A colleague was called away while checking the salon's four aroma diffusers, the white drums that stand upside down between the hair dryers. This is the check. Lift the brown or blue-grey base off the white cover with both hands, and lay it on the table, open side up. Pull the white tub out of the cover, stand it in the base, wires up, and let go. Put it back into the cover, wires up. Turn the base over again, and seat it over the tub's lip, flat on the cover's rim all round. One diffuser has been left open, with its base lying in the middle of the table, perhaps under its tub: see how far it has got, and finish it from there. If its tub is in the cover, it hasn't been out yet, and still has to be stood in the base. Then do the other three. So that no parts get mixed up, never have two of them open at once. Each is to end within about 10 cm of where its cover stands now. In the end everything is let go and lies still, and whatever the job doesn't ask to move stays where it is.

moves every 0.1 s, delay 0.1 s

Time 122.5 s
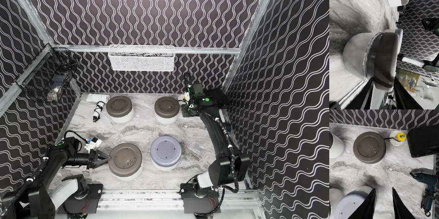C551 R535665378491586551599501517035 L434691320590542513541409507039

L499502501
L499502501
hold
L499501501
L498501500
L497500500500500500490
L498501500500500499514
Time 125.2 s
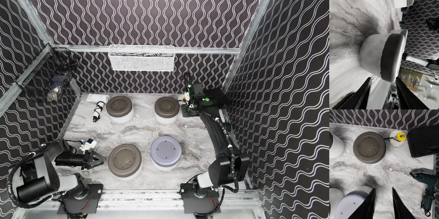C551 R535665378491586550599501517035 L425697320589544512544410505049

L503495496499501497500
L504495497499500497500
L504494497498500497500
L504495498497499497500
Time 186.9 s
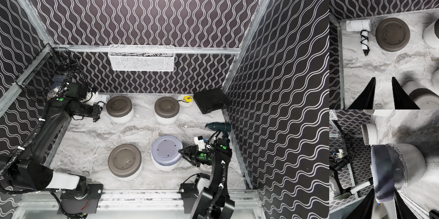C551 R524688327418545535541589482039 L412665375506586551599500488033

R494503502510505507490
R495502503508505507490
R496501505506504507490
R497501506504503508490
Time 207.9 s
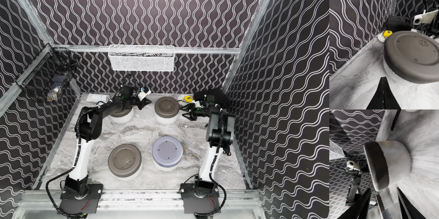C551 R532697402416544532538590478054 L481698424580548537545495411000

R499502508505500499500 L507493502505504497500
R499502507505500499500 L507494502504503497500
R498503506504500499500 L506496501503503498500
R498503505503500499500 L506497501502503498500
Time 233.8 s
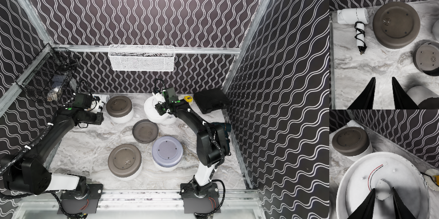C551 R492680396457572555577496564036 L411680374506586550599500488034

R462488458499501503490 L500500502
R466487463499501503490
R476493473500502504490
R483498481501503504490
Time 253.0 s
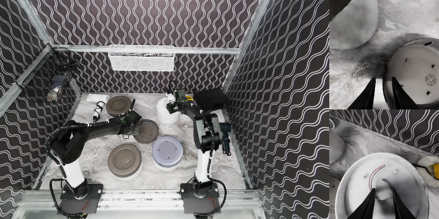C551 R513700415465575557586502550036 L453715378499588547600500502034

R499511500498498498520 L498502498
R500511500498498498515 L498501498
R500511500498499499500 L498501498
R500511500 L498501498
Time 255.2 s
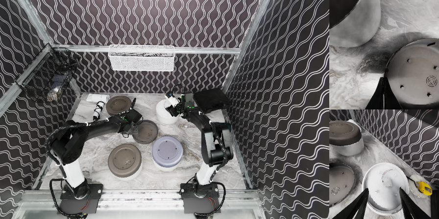C551 R512684405448556565565477572064 L451712377495590543600504502002

R490452464549464488500 L502426503504500495499
R490454462552464486500 L502430504502499492499
R490455461554465485500 L502437504499499489499
R491457460555467484500 L504452507495499484499
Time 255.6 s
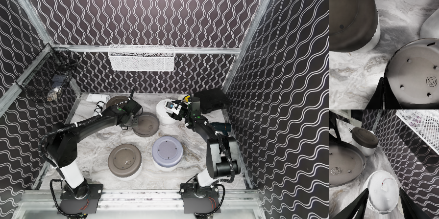C551 R511675394432536564536440572064 L454694380498589545600501502002

R491459459555469484500 L506463509493499479499
R491462461553473485500 L509479510493500476499
R491467462551475486500 L514490511492502474499
R489474468545479488500 L518495512493503474499
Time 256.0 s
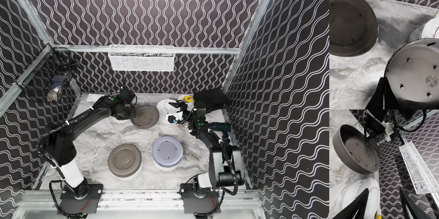C551 R508665384418517555508408540064 L453684384511591541599485506002

R488480473539482490500 L521493516495503473499
R487488481530487493500 L522489516499503476499
R485494486522490495500 L522485515502503479499
R485500492514494497500 L520483512503502483499
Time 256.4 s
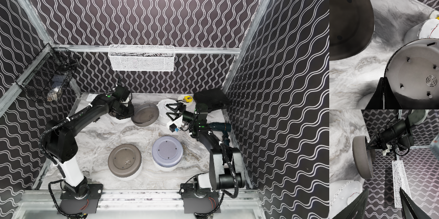C551 R506660379411506545495400504064 L454687386526591532595470508002

R485505497507496498500 L517484509503502487499
R490507498502498499500 L513486508503501490499
R495506499 L510486508504501491499
R498503499 L509486509504500492499
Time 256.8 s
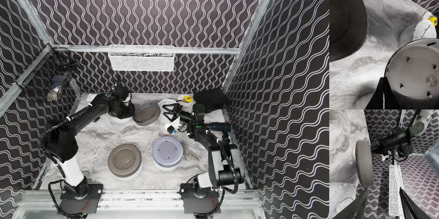C551 R502660378409504541493400495064 L456686386532589531593464507002

R499503498 L509486509504500492499
R499503498 L507487508504500493499
R498503498 L506489506503500495499
R499503498 L504492503502500497499
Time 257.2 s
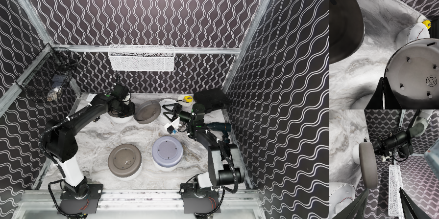C551 R501660378409504541493400494064 L458684388537587534591459506002

R499503498 L502494501
R500502499 L500497500
L499499499
L499499499
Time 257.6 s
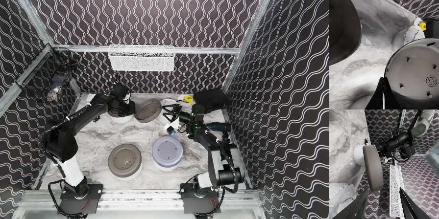C551 R501661377409505541493400495064 L459683389538586534590457506002

L499499499
L499499499
L499499499
L499499499
L499499499
L499499499
L499499499
R499501501
R497503502
R492507505501500501500
R490510508
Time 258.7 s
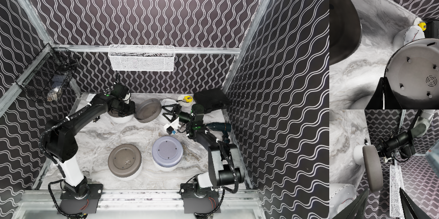C551 R500661377409504541493400495064 L459683389538586534590457506002

R492512508
R494512509
R495509509502501501500
R494509509
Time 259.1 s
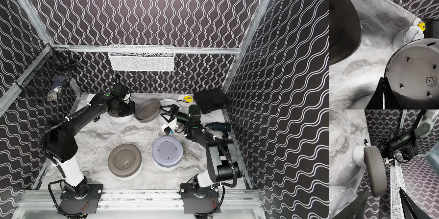C551 R497663378409504540494400495064 L459682389539585535590457506002

R494510509
R494509508
R494509507 L499502499
R495509507
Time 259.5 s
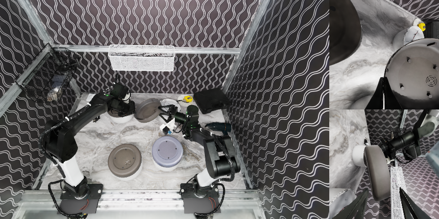C551 R495665380408503540494400494064 L459682389538585535590457506002

R497507507
R499506506
R499504505
R499504505
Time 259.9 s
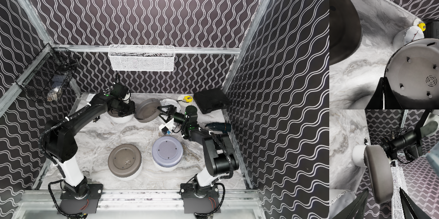C551 R494667380409502540494400493064 L459682389538586535590457506002

R499504504
R500504504
R500503504
R500501503
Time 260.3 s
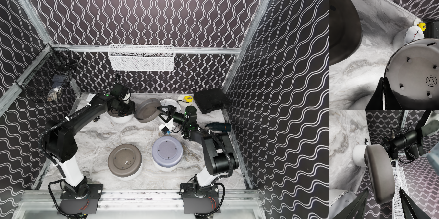C551 R494668381409503541494400494064 L459683389538586535590457506002

R500499502
R500498501
R500497501
R500498501
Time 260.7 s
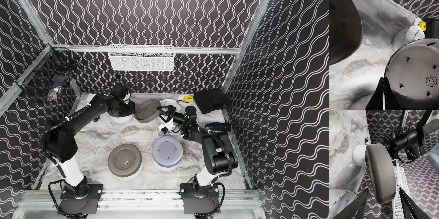C551 R494668381409503541494400494064 L459683389538586534590457506002

R500498501
R500498501
hold
hold
hold
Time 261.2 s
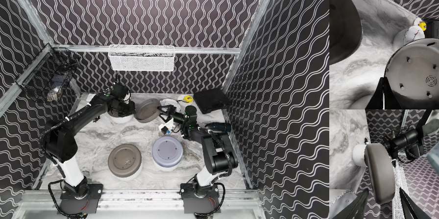C551 R494668382409503541494400493064 L459683389538586534590457506002

hold
R500500500501500501464
R500500500500500501464
R500500500500500500481
R500499499501500500486
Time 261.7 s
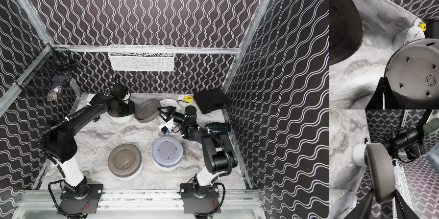C551 R494668382409502541495400494042 L458683389538586535590458506002

R500499499501500500487 L502500499
R500499499501500500487
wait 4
L501500499500501500533
L501500500500501500533
L500499500500500500521
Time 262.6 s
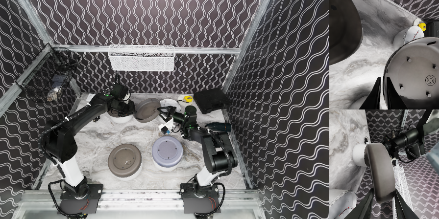C551 R494668382409502541495400494041 L459683389539586535590457506023

L498499501
L494491502
L490483503
L485473504
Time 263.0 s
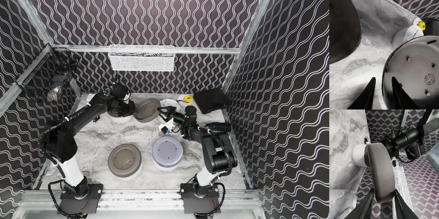C551 R494668382409502541495400494041 L459682388539585534590456506033

L480468504
R502498501496501501490 L474473499501501504500
R504496502492501502490 L470479493502503507500
R508494505481502505490 L465488487503504510500
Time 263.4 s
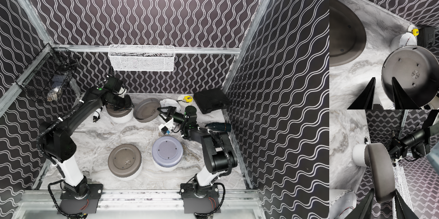C551 R494668382409502541495400494041 L454672391539584537589456506033

R511491508472503507490 L461493485505505512500
R516486512462505511490 L454497484507505515500
R520484516454507514490 L448503482507505518500
R523488517444508517490 L444505483507505520500
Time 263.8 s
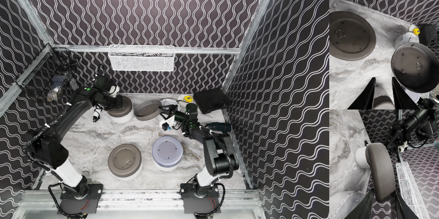C551 R498666385411508544503403524041 L441666385534584542593463498033

R524493516436509520490 L443505483507505522500
R526499515429510523490 L444504484506505522500
R526502513425512526490 L446504484505505522500
R526509513420514529490 L450505486504504521500
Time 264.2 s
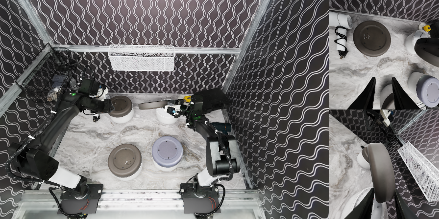C551 R505662391414516548522427565041 L427664380523584548597477493033

R526517513417515531490 L455506486502504520500
R526526513415517533490 L464508489500503517500
R526528511415518534490 L472508492499502514500
R525528509418519534490 L481510495498501510500
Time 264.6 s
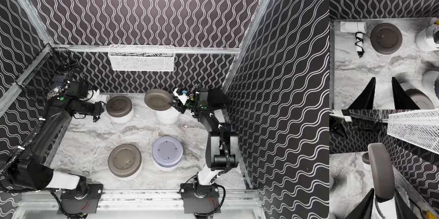C551 R514665399417528549549494587041 L416662376513584553599492489033

R523526508421519534490 L487511497497501507500
R521526506426519533490 L491510498497500505500
R519526505430519533490 L492510498497500505500
R516526503437517530490 L493510498497499504500
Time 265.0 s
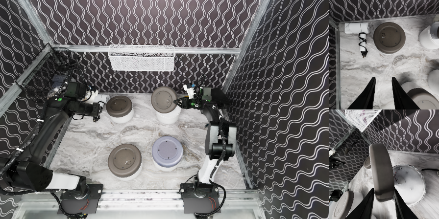C551 R522674405419539544558562552040 L413662376510584553599496487033

R514525502444516528490 L493510498497499504500
R511522501454513525490 L494508499497499503500
R508519499462510522490 L496505500498499502500
R504512499474506517490 L498504501
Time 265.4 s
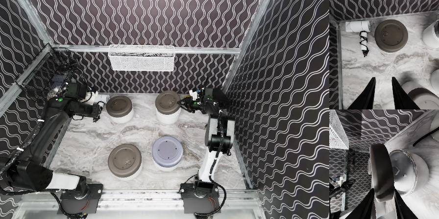C551 R527685408419544540548587502040 L412664375508585552599499488033

R501507498483503514490 L499503501
R499500497490500511490 L500503501
R499498497494498510490 L500503501
R499498497496498509490 L501503501
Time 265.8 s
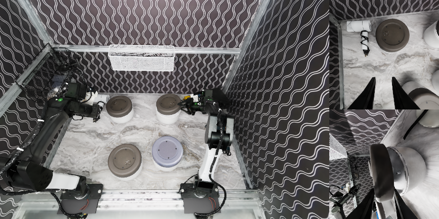C551 R528689408419545538542589485039 L412664375507585552599499488033

R499497497496498508490 L501502501
R500496497497498508490
R500496497498497507490
R500496497498497507490
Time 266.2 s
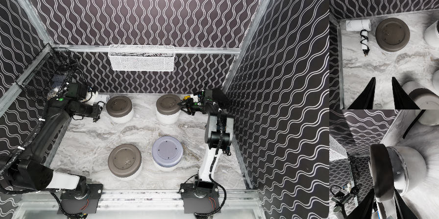C551 R528689408418544537541590483039 L412665375507586551599499488033

R499496497498497506490
R498495497499498505490
R497494498500498503490
R498496499
